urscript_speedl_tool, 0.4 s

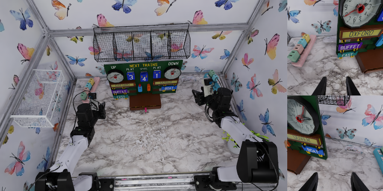R 289 732 536, -33 34 88, 94 2 34, 55. L -251 750 463, 11 42 90, 99 -4 -10, 30. Camera 945, -2 82 57, 100 2 0

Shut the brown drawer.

speedl(in_tool([0.000, 0.000, 0.000, 0.00, 0.00, 0.00]), a=5) # right
rq_move(106) # right
speedl(in_tool([0.012, -0.025, -0.012, 0.01, 0.07, 0.04]), a=5) # left
rq_move(173) # left
